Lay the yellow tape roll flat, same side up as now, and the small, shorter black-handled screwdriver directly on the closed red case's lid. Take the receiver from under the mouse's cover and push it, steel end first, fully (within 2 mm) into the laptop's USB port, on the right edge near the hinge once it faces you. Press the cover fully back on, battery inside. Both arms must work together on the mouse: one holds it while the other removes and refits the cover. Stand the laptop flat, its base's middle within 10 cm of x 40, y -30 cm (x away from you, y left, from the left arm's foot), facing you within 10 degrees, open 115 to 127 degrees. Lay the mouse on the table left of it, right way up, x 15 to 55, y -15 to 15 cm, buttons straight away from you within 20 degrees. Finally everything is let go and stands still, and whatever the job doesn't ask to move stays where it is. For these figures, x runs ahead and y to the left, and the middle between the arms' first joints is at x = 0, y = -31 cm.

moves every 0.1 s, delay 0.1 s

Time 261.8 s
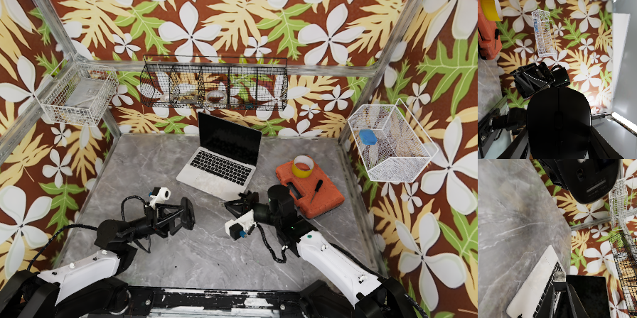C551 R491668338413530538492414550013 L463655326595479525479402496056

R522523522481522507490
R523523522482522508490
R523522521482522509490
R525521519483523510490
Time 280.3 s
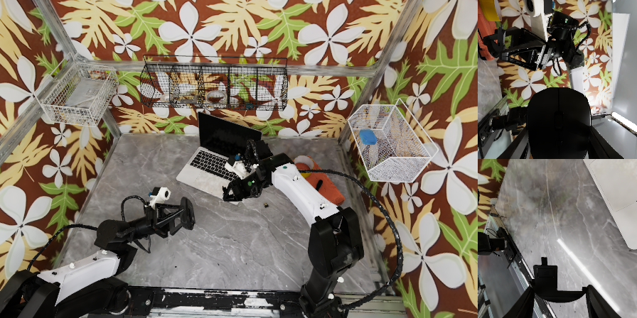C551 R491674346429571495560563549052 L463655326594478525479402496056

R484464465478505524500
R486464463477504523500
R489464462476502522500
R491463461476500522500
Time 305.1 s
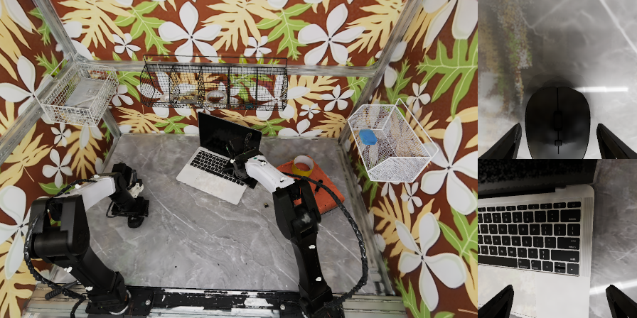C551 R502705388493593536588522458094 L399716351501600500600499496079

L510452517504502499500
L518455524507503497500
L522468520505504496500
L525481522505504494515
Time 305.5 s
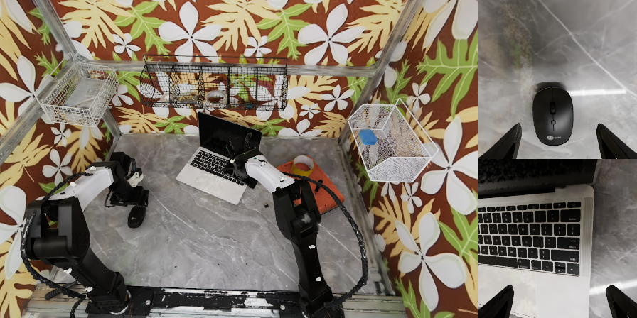C551 R502705388493593536588522458094 L402704359503600507600497492079

L526490527506504493515
L528498531507505493509
L530501536508505492500
L531499541510505492500
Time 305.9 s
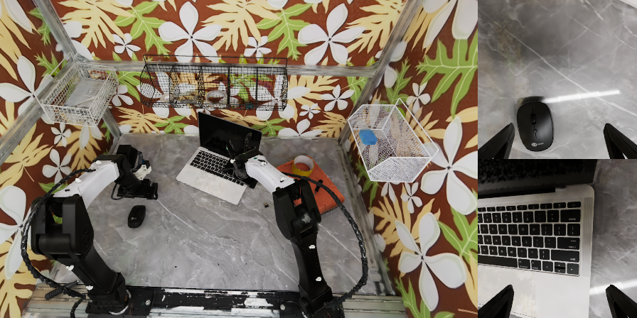C551 R502705388493593536588522458094 L409702364509599509599492486093

L530496544512505492500
L530495546513505492500
L531495546513506492500
L531495546513506492500
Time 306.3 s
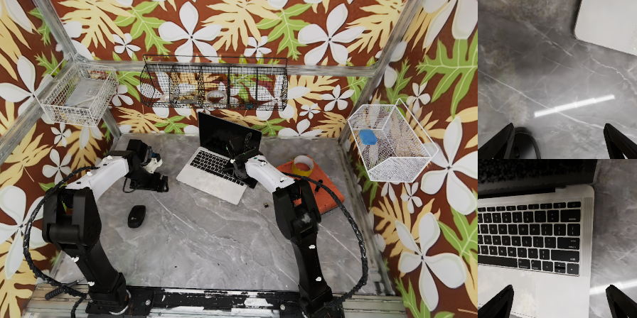C551 R502705388493593536588522458094 L418703375517597516597487479093

L532495546513506492500
L532495546513506491500
L531495546513506491500
L532495547513506491500
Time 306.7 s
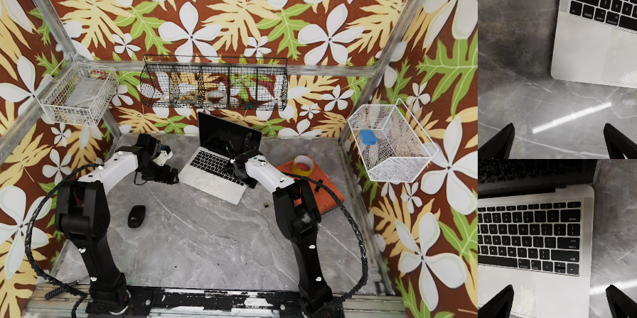C551 R502705388493593536588522458094 L428703386525594524594482472093

L532494546513506492500
L531494544513506492500
L524493534511505493500
L519496530509503495500
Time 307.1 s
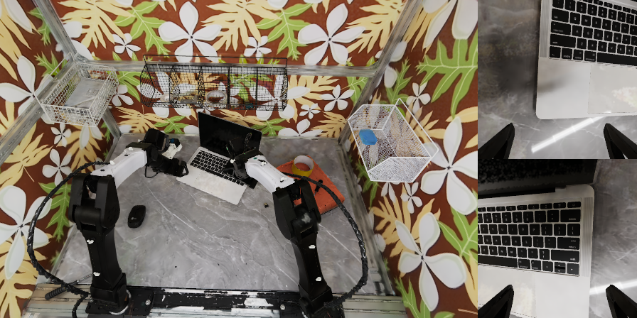C551 R502705388493593536588522458094 L436704397533589530591478464093

L515498528507502496500
L514500528506502497500
L513501525505501497500
L512501521504501497500
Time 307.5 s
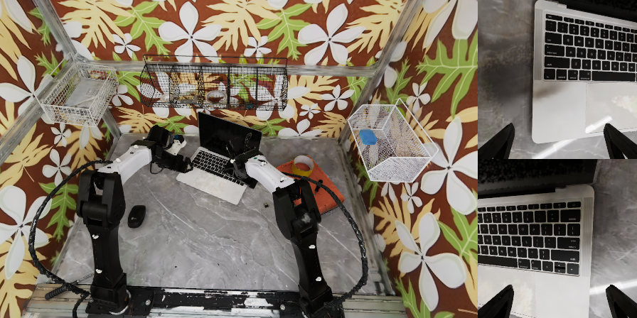C551 R502705388493593536588522458094 L440705403536587533589477461093

L510499519504501497500
L510498518505501498500
L509498517504501498500
L510499516504501498500
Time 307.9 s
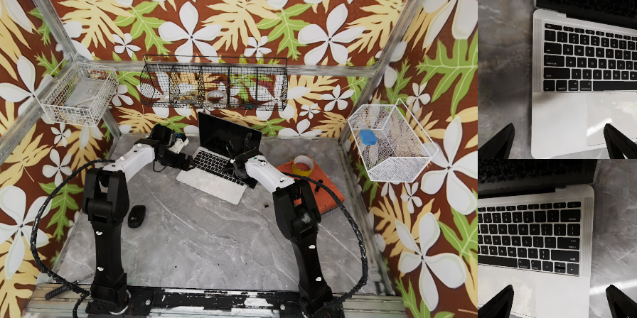C551 R502705388493593536588522458094 L442706406537587533589477461093

L509499516504501498500
L507499512503500498500
L506498510503500498500
L505497509503500498500
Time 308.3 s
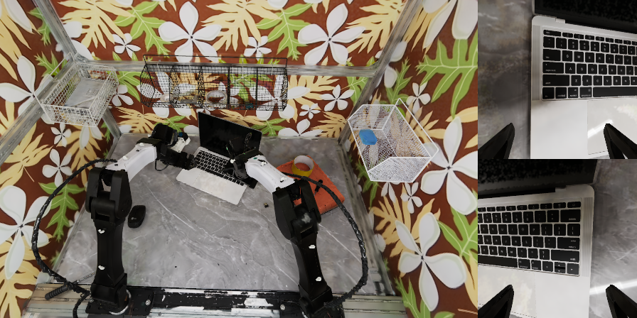C551 R502705388493593536588522458094 L443707408537586534589477460093

L506497509503500498500
L505497509503500498500
L505497509503500498500
L505497508503501498500
L504498505
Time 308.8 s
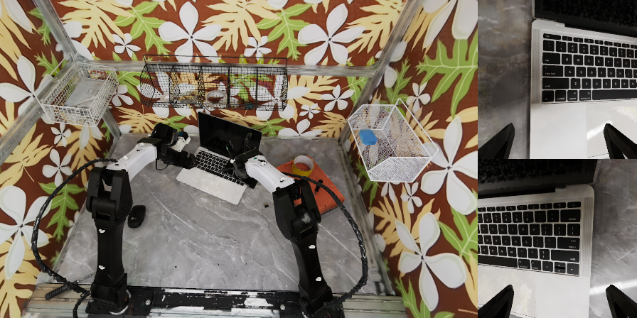C551 R502705388493593536588522458094 L444706409538586535589476460093

L502499503
hold
hold
hold
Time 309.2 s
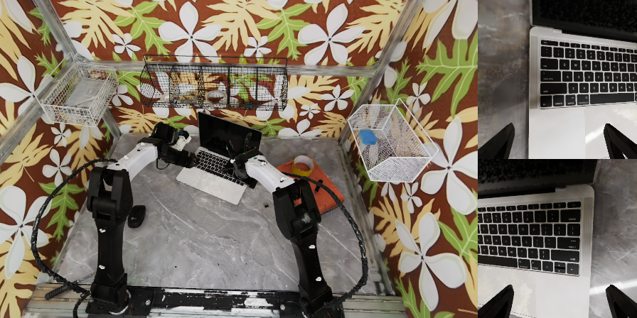C551 R502705388493593536588522458094 L445706410540585536588476459093

hold
R499503500 L500503499
R499506500 L501505499
R499507501 L501507499
R499510501 L502510497
R498512500 L502513495
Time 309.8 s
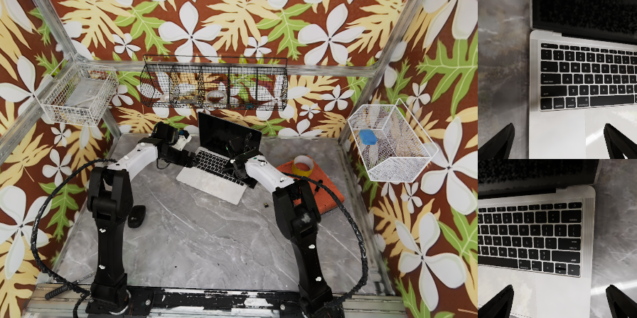C551 R502706389493593536588523459094 L445706411540584537588476459093

R499512500 L502515494
R499513499 L501517493
R499514498 L501517493
R499514497 L500516493498499501500
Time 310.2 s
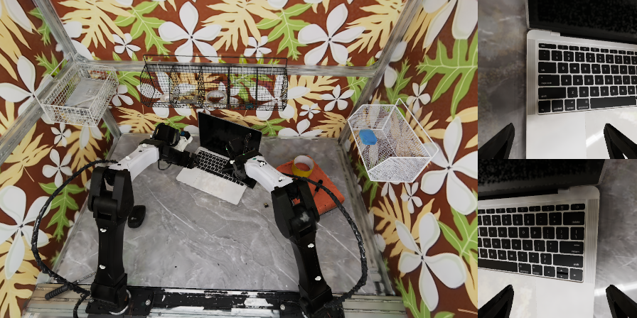C551 R501707390493593537588523459094 L446707411540584537588476458093

R500516496 L500516494498499502500
R499516496 L500516494498499502500
R499516496 L499515495
R499516496 L497516494498499502500
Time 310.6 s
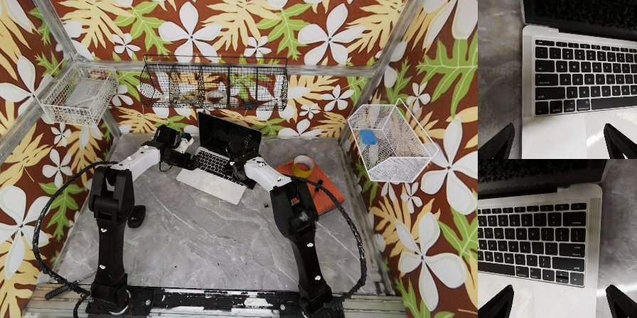C551 R501710390493593537588523458094 L447710410541583537587476458093

R499516496 L496516495497498502500
R499515496 L496516495497498502500
R499513496 L496516495498498502500
R499510495 L496516495498499502500
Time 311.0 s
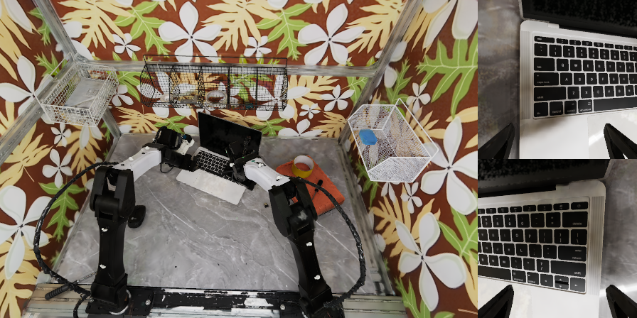C551 R501712391493593537588523458094 L447712410541584537588476458093

R499509495 L496517495498499502500
R499508495 L496517495498499502500
R500508494 L496515495498499502500
R499508495 L496513494498499502500
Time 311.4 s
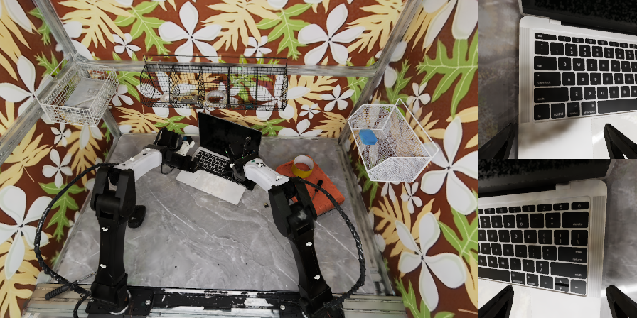C551 R501713391493593537588523458094 L447714410541583537588476458093

R499505496 L496511495498499502500
R499502499 L496510494498499502500
L496509494498499502500
L496509494498499502500
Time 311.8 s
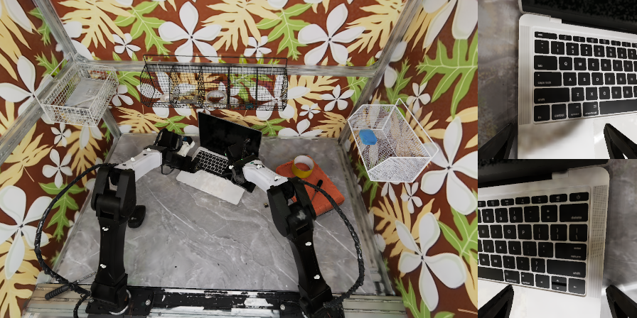C551 R500715389493593536588522458094 L447715410541583537587476458093

L496508495498499502500
R500500500 L500500500500500500500
hold
hold
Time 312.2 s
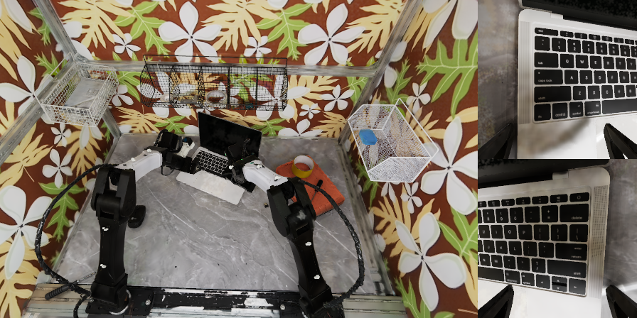C551 R500715389493593536588523458094 L447716410541584537588476458093

hold
R497499501 L504499497499499501500
R493499503 L509497494497499501500
R489498502 L517497492497499501500
R486495502 L523497490
R485492501 L526497489
R481491501 L532497487497501499500
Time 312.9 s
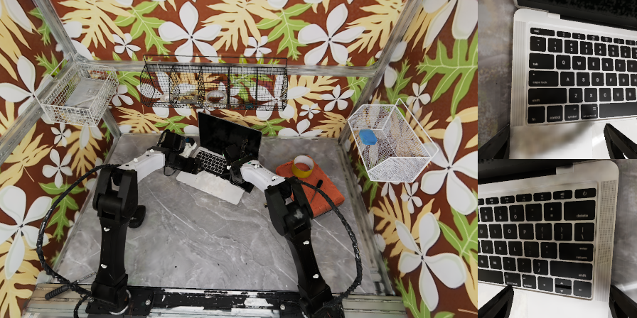C551 R499716390495593535588521458094 L449716410537585538589479460094

R478490501 L538497485497502497500
R475489501501498503500 L543496482497504496500
R473489496501497505500 L541496478497505494500
R471488492502496506500 L539497473497506492500
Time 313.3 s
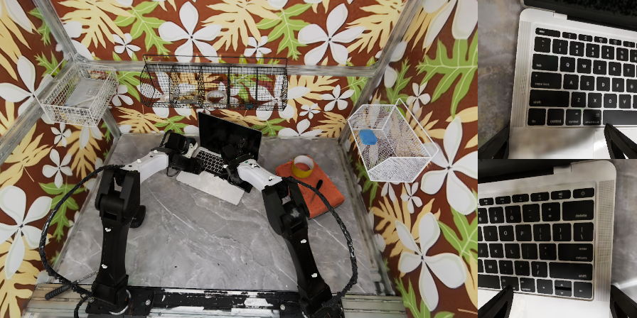C551 R499717390500594534588516456094 L449717410529586541593485465094

R471488487502495507500 L537496466496506491500
R470489484502494508500 L535496460494506490500
R471488485501494509500 L535495461492506491500
R471488484500493510500 L533495459491506491500
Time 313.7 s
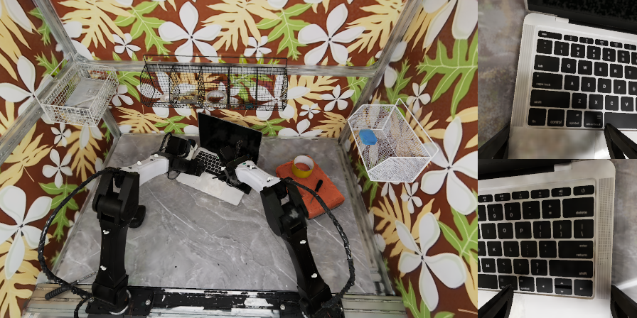C551 R499717388504594535589513456094 L449717409528584546593487467094

R470487485500493511500 L532496460491506491500
R469487484500492511500 L531496459491506491500
R469487487500493512500 L531496463491506492500
R468487488500493512500 L530496464491506492500
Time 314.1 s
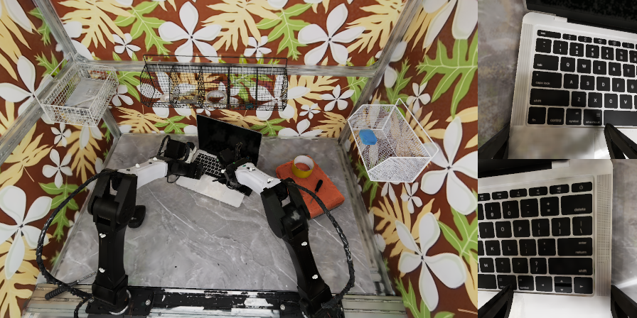C551 R499717385504594535590512458094 L449717405528584547594486469094

R468487488500492512500 L529496464491506492500
R468487487500492512500 L528496463490506492500
R467487486500492512500 L527496462490506492500
R467487487501492512500 L527496465491506492500
